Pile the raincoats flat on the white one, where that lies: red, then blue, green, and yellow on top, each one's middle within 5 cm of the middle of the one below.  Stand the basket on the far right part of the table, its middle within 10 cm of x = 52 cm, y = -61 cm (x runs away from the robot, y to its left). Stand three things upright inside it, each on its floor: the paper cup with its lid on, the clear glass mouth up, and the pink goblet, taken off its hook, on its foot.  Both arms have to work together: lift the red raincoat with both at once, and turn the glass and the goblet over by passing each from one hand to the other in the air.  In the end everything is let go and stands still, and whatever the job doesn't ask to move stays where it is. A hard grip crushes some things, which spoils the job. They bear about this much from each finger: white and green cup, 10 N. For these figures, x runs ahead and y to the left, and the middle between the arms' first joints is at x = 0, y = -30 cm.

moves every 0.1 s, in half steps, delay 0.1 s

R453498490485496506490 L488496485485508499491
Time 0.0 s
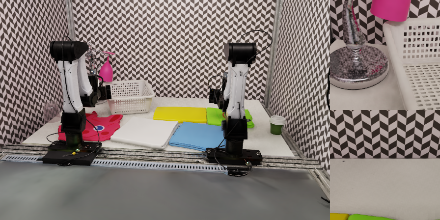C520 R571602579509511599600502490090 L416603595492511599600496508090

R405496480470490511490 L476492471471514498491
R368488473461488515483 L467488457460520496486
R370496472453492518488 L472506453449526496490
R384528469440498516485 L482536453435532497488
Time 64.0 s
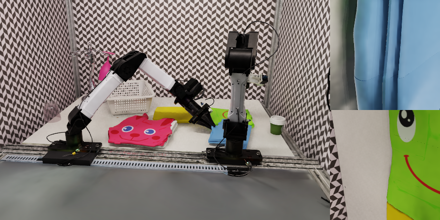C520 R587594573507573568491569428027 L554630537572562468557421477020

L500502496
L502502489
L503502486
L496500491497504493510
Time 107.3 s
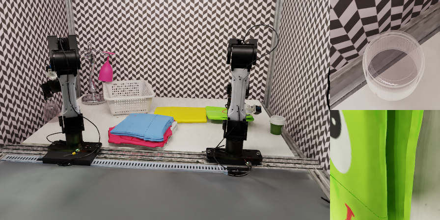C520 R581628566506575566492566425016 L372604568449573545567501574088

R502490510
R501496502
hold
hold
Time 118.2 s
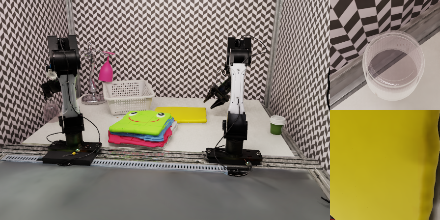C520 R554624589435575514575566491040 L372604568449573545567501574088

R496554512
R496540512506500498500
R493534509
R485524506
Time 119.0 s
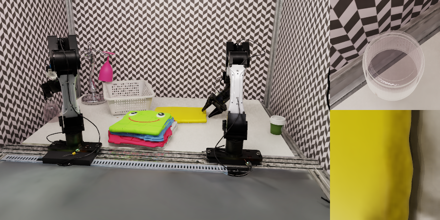C520 R551632590435575515575566493040 L372604568449573545567501574088

R487528501
R494524500
R496524500
R497524497497504497461
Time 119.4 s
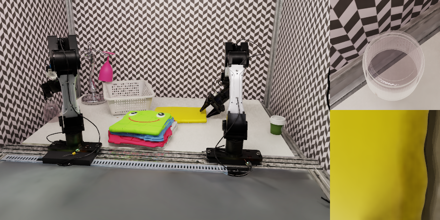C520 R549633591435574517574567494039 L372604568449573545567501574088

R498524494497502497461
R498520494497502497483
R498520494496502495483
R500520494496502495484
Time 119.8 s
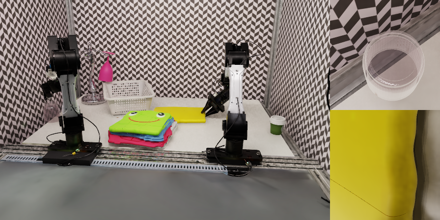C520 R549633591434573517573568494018 L372604568449573545567501574088

R500498494495502493490
R499474496497500493490
R499452496497500493490
R497432497497500493490
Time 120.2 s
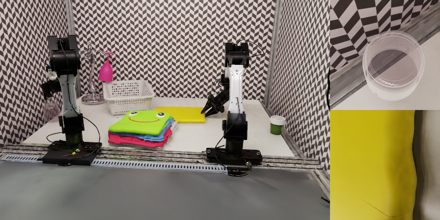C520 R549634591434573517573568492018 L372604568449573545567501574088

R497434499500500494490
R499440498
R500450500
R499452503
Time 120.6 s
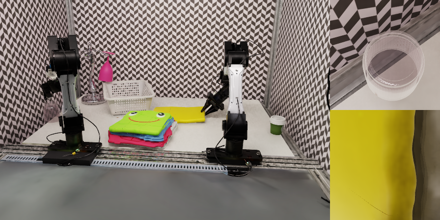C520 R549632590436575515575565491017 L372604568449573545567501574088

R499452503
R499452503
R500454504507498502490
R498462507508498503490
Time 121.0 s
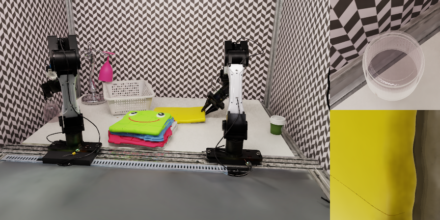C520 R549629589437576514576564490016 L372604568449573545567501574088

R497474510508498503490
R497488508506498504490
R496494506506498504490
R498496505506498504490
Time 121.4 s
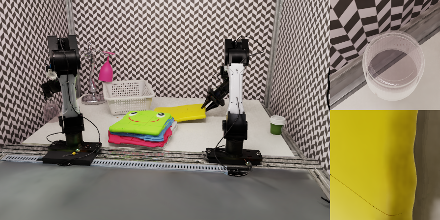C520 R549626590437576515576564490016 L372604568449573545567501574088

R498496505
R498496505
R500498504
hold
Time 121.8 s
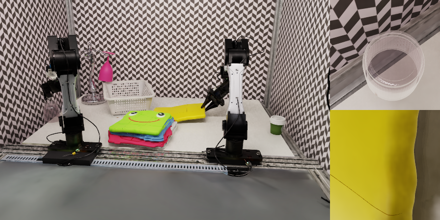C520 R549626590436575515575566492016 L372604568449573545567501574088

hold
hold
hold
hold
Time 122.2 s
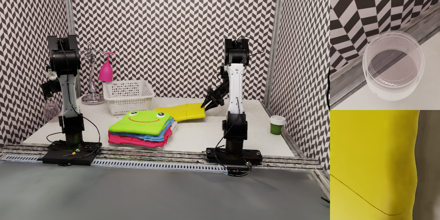C520 R548625590435575516575566493016 L372604568449573545567501574088

R489462500499502498490
R479422501
R463378503497510499490
R450352504497514499490
R444348498493520498490
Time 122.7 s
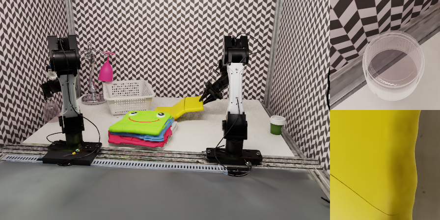C520 R543610592435574520574567495016 L372604568449573545567501574088

R445356495489524498490
R447366495484528497490
R447370495484530497490
R447372490484530497490
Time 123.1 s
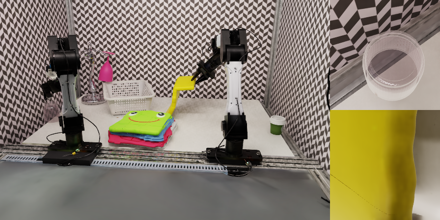C520 R533586594436573525573567490016 L372604568449573545567501574088

R446372486486530497490
R439396463486528497490
R430426445486524497490
R422472412483520496490
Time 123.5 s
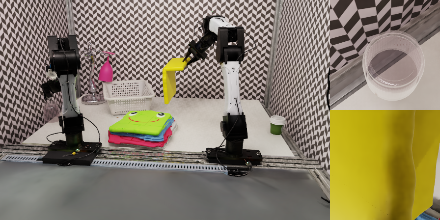C520 R521565590438573530572568484016 L372604568449573545567501574088

R416490397487518494490
R412498392494518496490
R406494405501518497490
R399494431508518499490
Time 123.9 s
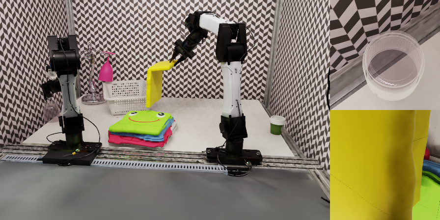C520 R506564570440576523573564478016 L372604568449573545567501574088

R391494449508520499490
R382498470509522501490
R373500482509522501490
R364502498509524501490
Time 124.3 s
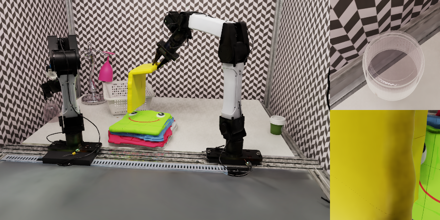C520 R485564552440577522575564480016 L372604568449573545567501574088

R353506513509524501490
R345506525511524500490
R344506523511524502490
R385514518511522502490
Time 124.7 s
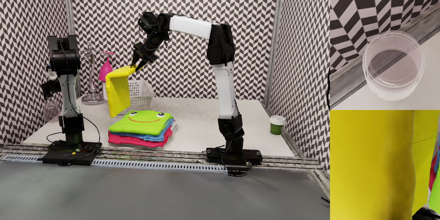C520 R460565547441578522575563479016 L372604568449573545567501574088

R428530508510522503490
R504554505509520501490
R550568507510520503490
R586558502513518506490
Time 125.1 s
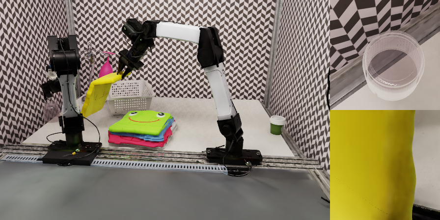C520 R457579541447582520579557476016 L372604568449573545567501574088

R589524503518514514490
R583508511523514521490
R582516512522512519490
R581530506518508514490
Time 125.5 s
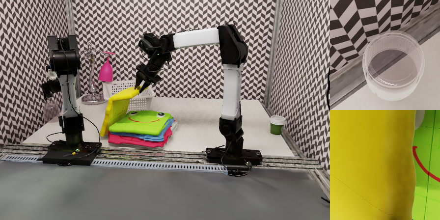C520 R476587535446581523576559473016 L372604568449573545567501574088

R584540500517506511490
R587542499516506509490
R591544498516504509490
R587548499515504507490
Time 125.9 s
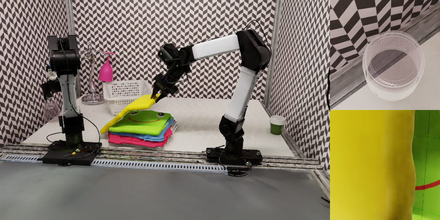C520 R493597530444579525574561473016 L372604568449573545567501574088

R585552498515504505490
R565564501513502501490
R546572504513502499490
R522568513511502500490
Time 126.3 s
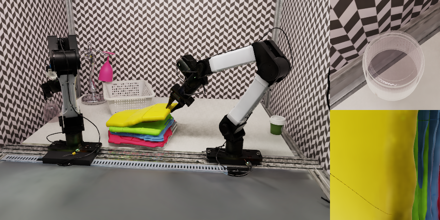C520 R506607526442577526573563473016 L372604568449573545567501574088

R509560518511502500490
R497546525511502502490
R493544526513504501490
R492532524510504498514
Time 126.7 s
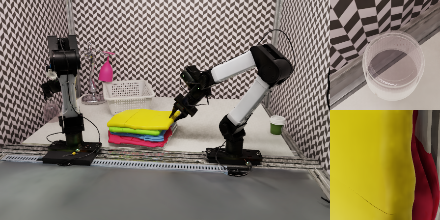C520 R507615526440576527572565475016 L372604568449573545567501574088

R498524522507506495500
R503518520505508492519
R505512519505508492508
R516494515505508492508
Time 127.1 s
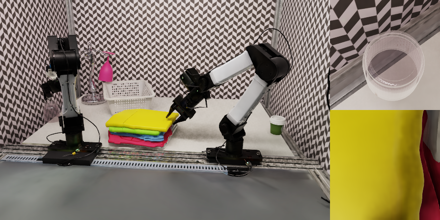C520 R505616527439574527571567476036 L372604568449573545567501574088

R527478509503508492505
R537462507503508492507
R541454506503506492505
R534478504502506489500
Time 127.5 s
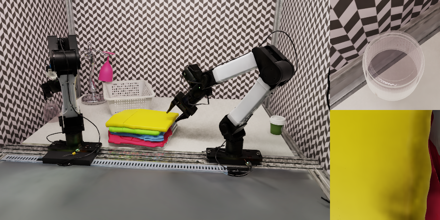C520 R508608527438572530569569477044 L372604568449573545567501574088

R526504501499504485500
R518520502497504486500
R515518505498506488500
R512514508500506489500
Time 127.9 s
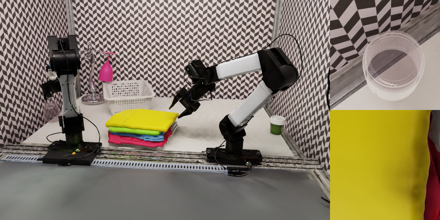C520 R510607526439573529570568477044 L372604568449573545567501574088

R511512511501506491500
R509510512501506491500
R506508511502504493500
R505502509
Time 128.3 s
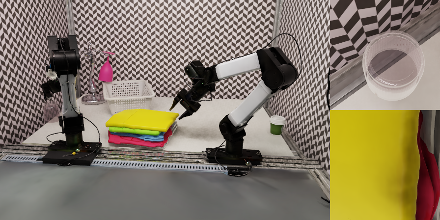C520 R511609526442576529572565475044 L372604568449573545567501574088

R503498507
R501498504
hold
hold
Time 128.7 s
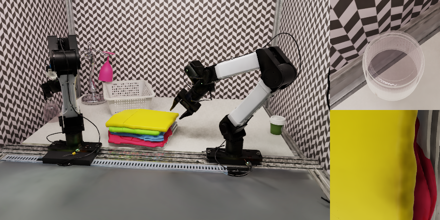C520 R511609527442576530572565476044 L372604568449573545567501574088

hold
R484492521511484494500
R469484542523466487500
R454474558534450483500
R449472562540442483500
R446472561543436484500
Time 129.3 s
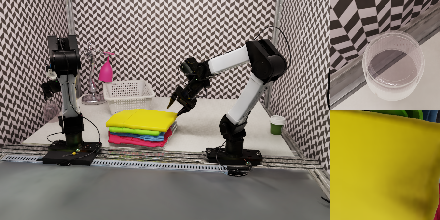C520 R506608535446579528581558495044 L372604568449573545567501574088

R444468562546434487500
R444476562546434485500
R444482562545434483500
R444488562545432483500
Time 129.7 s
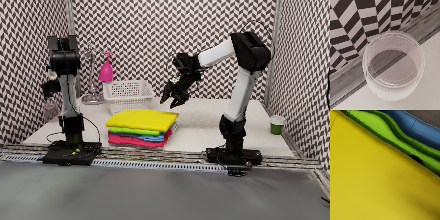C520 R499604546445579527582547531044 L372604568449573545567501574088

R444492562545432483500
R445496559542432482505
R445498559542434482505
R447500558540434481500
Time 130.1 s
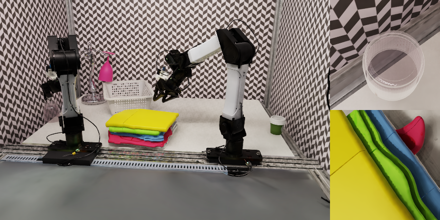C520 R490603558444578527571529564049 L372604568449573545567501574088

R450504553539434479500
R453506552536434478500
R455510549536434478500
R456510547534436476500
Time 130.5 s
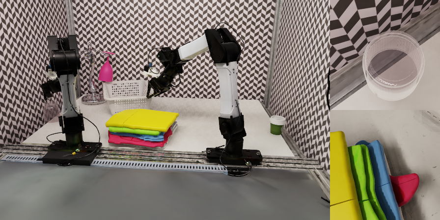C520 R482602570444578527550505587049 L372604568449573545567501574088

R455514545534436476500
R457514544531438475500
R459516543531440475500
R462518540531440473500
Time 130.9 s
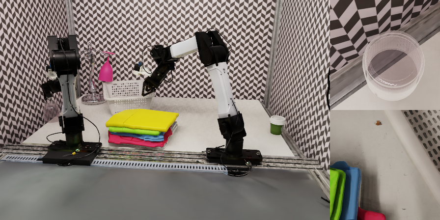C520 R474601581444579527522483596049 L372604568449573545567501574088

R464520539529442474500
R469522531525448476500
R475526524521454477500
R483528511514462480500
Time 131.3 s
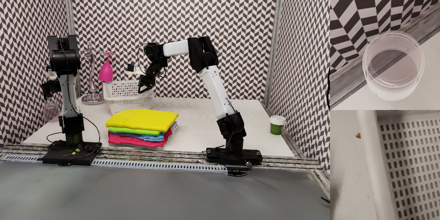C520 R467600590445579527495464593049 L372604568449573545567501574088

R487528505508470482500
R493528494499480487500
R499528487495488491500
R503528484492494495500
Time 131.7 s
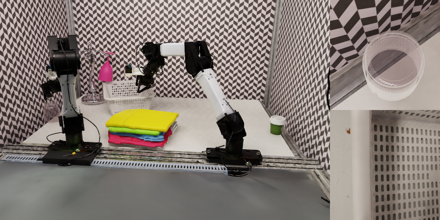C520 R466600592446580527483458589049 L372604568449573545567501574088

R499526485492496497500
R497524486492498497500
R497524486490498497500
R498524490490500497500
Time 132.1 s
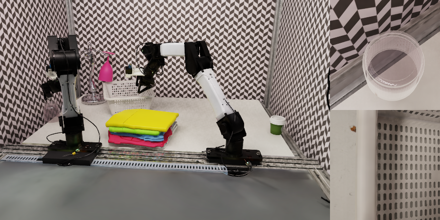C520 R466601592447581526481459589049 L372604568449573545567501574088

R499520492493500498500
R498508494
R497498497
R497496497
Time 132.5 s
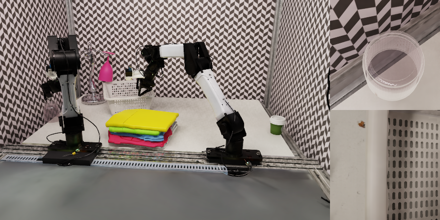C520 R467604591449582524480462590049 L372604568449573545567501574088

R497496497
R499496498
hold
R484522504
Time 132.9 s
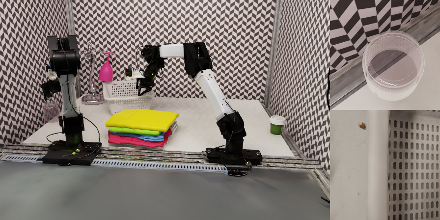C520 R466604591448582523480462590049 L372604568449573545567501574088

R467548510
R466552511
R458564514
R454556515
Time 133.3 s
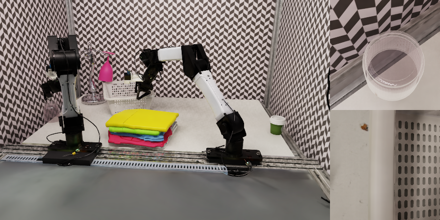C520 R464612591449584520479465591049 L372604568449573545567501574088

R455538521508502503500
R460528524508502505500
R464520524508502503500
R469518525510502503500
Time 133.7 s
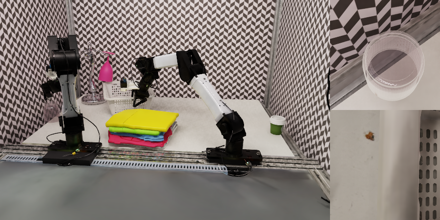C520 R459620593448583520479465592049 L372604568449573545567501574088

R475510520508502503500
R485506510506502500500
R486500509506502500460
R486496509507502502460
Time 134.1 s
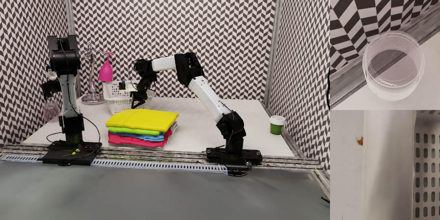C520 R457621594448583520480465591039 L372604568449573545567501574088

R490498508506502500472
R492502507506502500489
R492500507506502500489
R495500508506500500489
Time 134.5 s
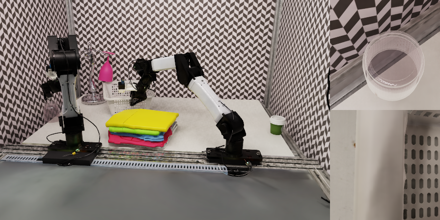C520 R456621594448582522481464591012 L372604568449573545567501574088

R507496506504502499490
R520494503502504499490
R540492498499508498490
R561490492497514499490
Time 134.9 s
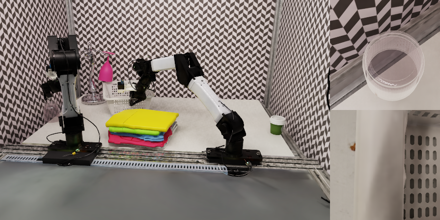C520 R456621594447581524481462590012 L372604568449573545567501574088

R578486485494518496490
R584484485494522496490
R573482494494520496490
R570474497494522496490
